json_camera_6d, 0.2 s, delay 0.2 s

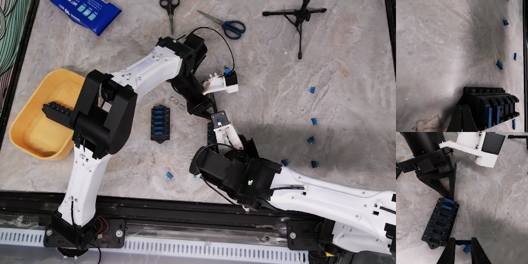R 81 17 774, 0 -47 88, 93 -31 -17, 17. L 47 -41 880, 58 63 51, 7 60 -80, 0. Camera 845, -3 -31 -95
{"right": {"position": [0.081, 0.017, 0.774], "rotation": [-0.357, -0.822, -0.444, 0.934, -0.315, -0.168], "gripper": 0.017}, "left": {"position": [0.047, -0.041, 0.880], "rotation": [0.808, -0.502, -0.307, 0.066, 0.596, -0.800], "gripper": 0.000}}

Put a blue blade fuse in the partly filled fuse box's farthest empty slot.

{"right": {"position": [0.051, 0.000, 0.771], "rotation": [-0.047, -0.671, -0.740, 0.998, 0.005, -0.069], "gripper": 0.002}, "left": {"position": [0.037, -0.035, 0.900], "rotation": [0.837, -0.481, -0.260, 0.105, 0.609, -0.786], "gripper": 0.000}}
